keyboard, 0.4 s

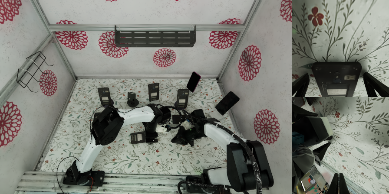R 133 787 333, -70 71 1, 69 68 -26, 1. L -1 853 396, -13 99 -1, 13 0 -99, 93. Camera 867, -2 78 63, 100 2 0

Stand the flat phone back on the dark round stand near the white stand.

L> d1 r1 x40
